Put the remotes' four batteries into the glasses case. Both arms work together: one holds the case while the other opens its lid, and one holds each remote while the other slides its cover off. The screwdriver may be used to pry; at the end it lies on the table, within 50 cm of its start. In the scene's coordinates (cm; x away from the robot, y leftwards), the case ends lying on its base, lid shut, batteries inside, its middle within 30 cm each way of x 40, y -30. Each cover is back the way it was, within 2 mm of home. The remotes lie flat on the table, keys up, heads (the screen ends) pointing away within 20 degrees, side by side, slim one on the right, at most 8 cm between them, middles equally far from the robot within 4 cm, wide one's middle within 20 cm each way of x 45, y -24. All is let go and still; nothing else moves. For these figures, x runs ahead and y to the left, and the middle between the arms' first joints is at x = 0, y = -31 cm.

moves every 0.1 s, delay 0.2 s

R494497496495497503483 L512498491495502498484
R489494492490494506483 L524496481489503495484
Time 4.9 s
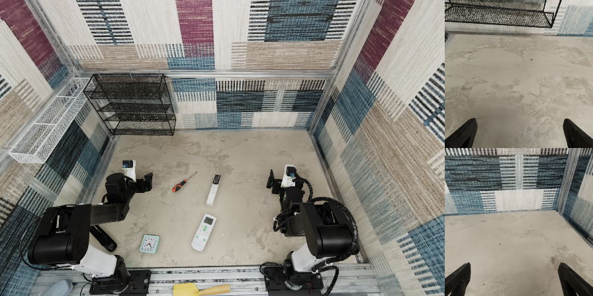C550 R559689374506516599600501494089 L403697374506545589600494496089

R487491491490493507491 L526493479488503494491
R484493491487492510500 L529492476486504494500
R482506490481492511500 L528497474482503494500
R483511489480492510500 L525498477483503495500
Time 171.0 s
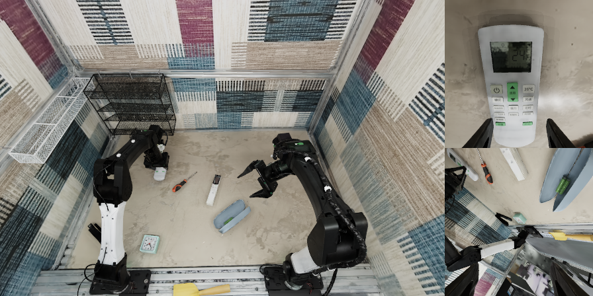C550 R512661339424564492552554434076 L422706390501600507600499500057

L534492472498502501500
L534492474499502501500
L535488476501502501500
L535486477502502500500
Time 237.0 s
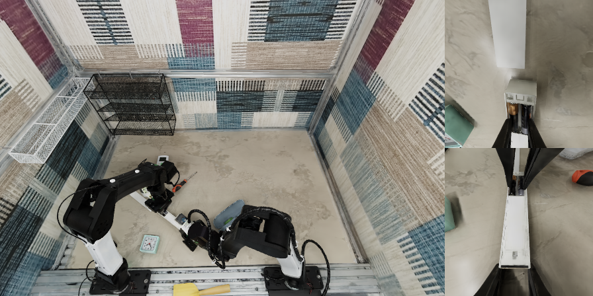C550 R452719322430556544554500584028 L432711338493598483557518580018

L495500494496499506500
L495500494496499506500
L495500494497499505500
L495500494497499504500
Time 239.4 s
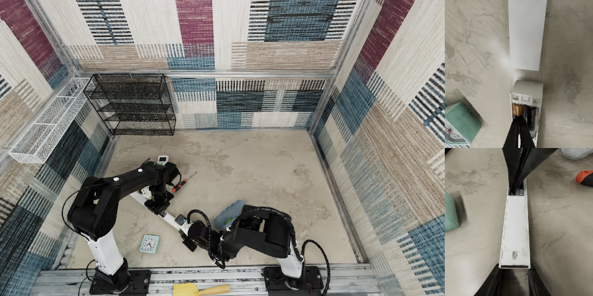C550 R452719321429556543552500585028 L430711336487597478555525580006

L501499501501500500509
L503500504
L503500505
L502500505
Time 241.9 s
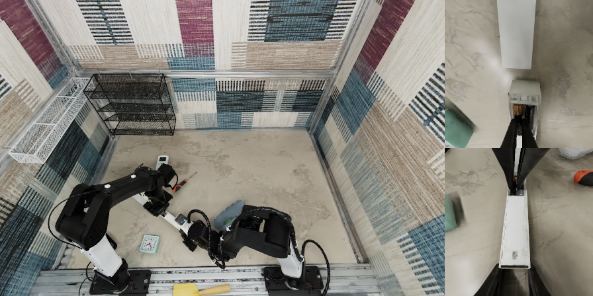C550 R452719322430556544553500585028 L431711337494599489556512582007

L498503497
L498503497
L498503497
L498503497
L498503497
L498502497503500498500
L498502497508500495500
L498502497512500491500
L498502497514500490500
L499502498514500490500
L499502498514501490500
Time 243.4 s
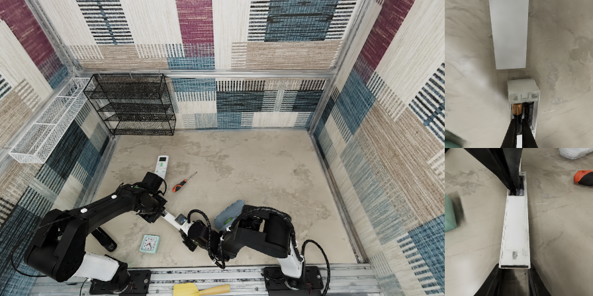C550 R452719322430556544553500585028 L430711336514597519555477580006

L498502497514500491500
L498502497513501491500
L498502497508501494500
L498502497503501497500
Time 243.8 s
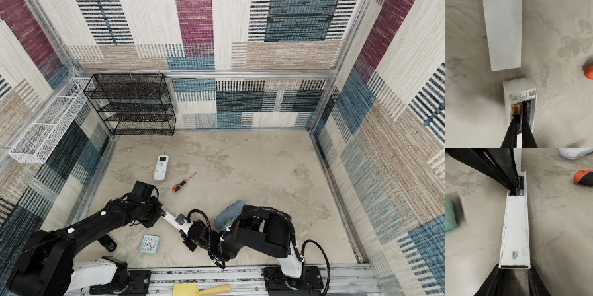C550 R452719322430556544553500585028 L430710336525590536551456574006

L498503496
L498503496
L498503496
L498503496
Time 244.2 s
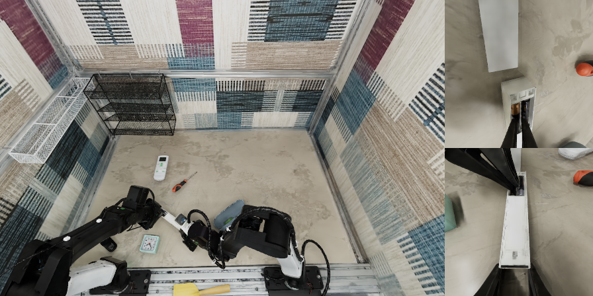C550 R452719322430556544553500585028 L430710336528588539549452573006

L498503496
L498503496
L498503496499500501512
L498503496499500501512
L497504494498500502507
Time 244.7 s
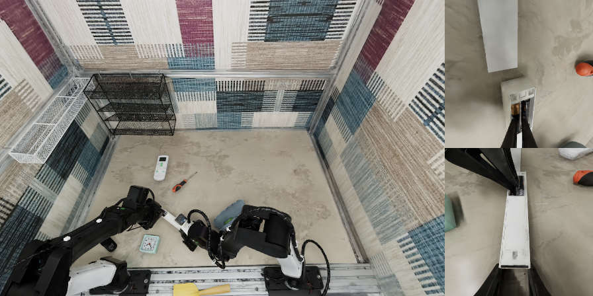C550 R452719322430556544553500585028 L431710336529587540549451572014

L495506492497500503500
L495506492497499503500
L495506492497499503500
L495506492491499506500
L495505493484499509500
L495505493479498512500
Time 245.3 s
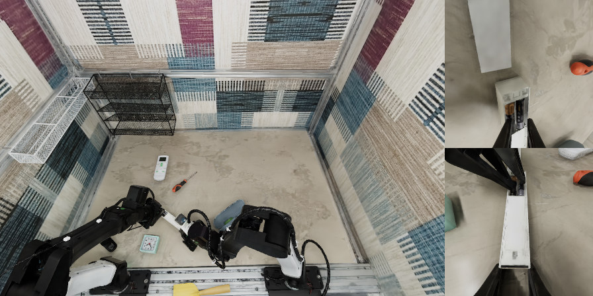C550 R452719322430556544553500585028 L431710337530587540549450572017

L495502493478498514500
L493504490477498515500
L492503489477498516500
L492503489477498516500
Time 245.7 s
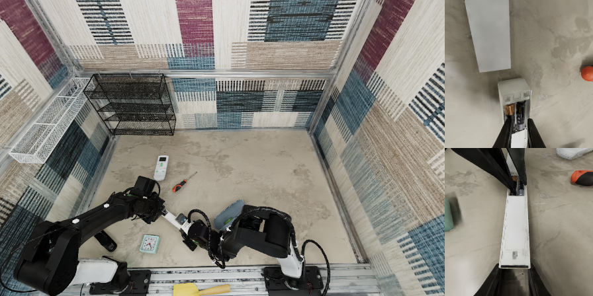C550 R453719322430556545554500584028 L432710338521595522553470579017

L492502489478498517500
L492501489478499517500
L492500489479499518500
L492499489479500518500
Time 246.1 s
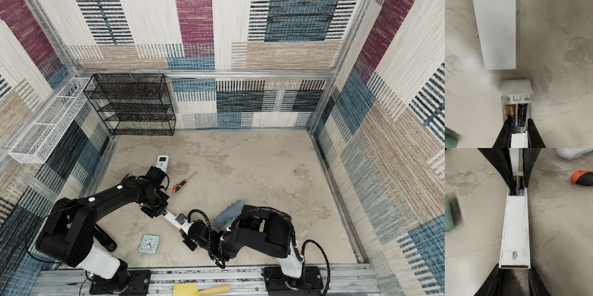C550 R453719322430556545554500584028 L432711339508600502556494583017

L491500488479501519500
L491500487484500515500
L489499486489500511500
L488494485493499508500
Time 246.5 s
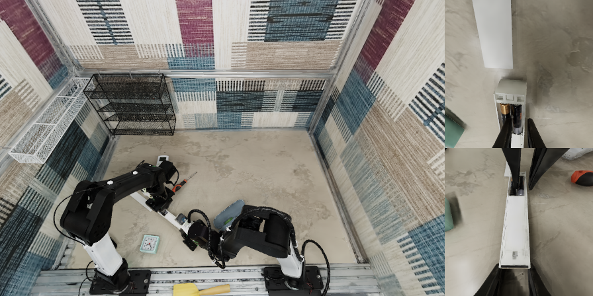C550 R453719322430556545554500584028 L433712340495599486557515581017

L488494485494499507500
L489494485494499507500
L489495485494499507500
L489495486494499507500
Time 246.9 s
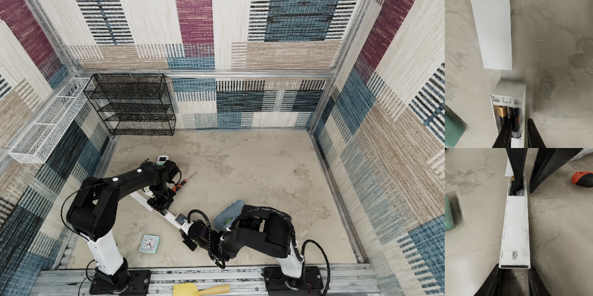C550 R452719322430556545553499585028 L433712340494599485556516581017

L490495487494499506500
L492495489495500505500
L495496492496500503500
R501500502 L497497495497500502500
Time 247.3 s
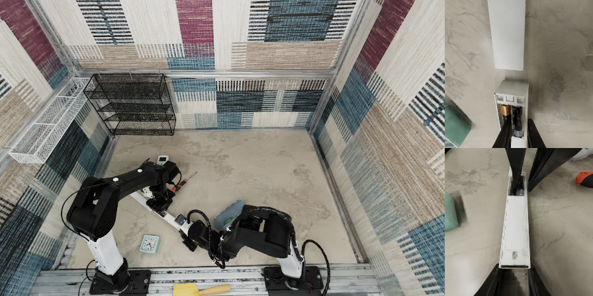C550 R452719321429556542551500586028 L431711338490598482555521581017

R502500503500503500490 L498498496
R502500503500503500490 L498499496
R502500504500503500490 L498499497
R502500504501503500490 L499499497
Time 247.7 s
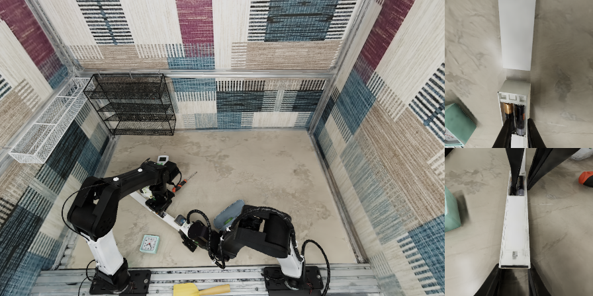C550 R452719321428556542551500586028 L431711337488597480555523581017

R502500503 L499500498
R502500503
R502500503
R502500504
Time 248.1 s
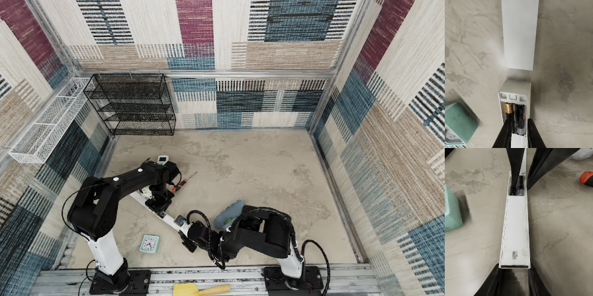C550 R452719320428556542551500586028 L431711337488597480554523581017

R502500504
R502500504
R502500504
R502500503
R502500503
R502500503
R501500503 L500500499500501500489
R501500503 L500500499500501500489
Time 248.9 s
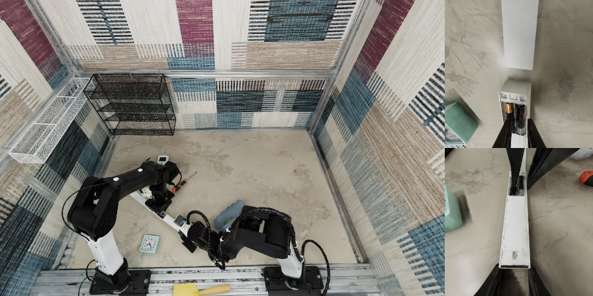C550 R452719320429556542551500586028 L431711337488597480555523581018

R502500504 L499500498499500500495
R503500505 L498499496
R503500505 L498499496
R503500505 L499499496
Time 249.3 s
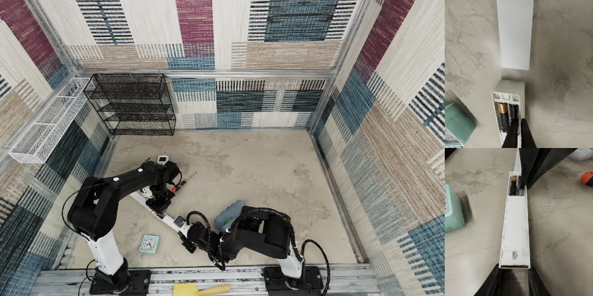C550 R451719320428556542551500586028 L431711338489598481555522581005

R503500504 L499499496
R503500504 L499499496
R503500505 L499500496
R503500505 L499500496
R503500504 L499500496
R503500504 L499499496
R503500505 L499500496
R503500505 L499500497
R503500504 L499500497499500500515
R503500504 L499500497499500500515
R503500505 L500500499500500499508
R503500505 L503501502
R503500504 L503501502
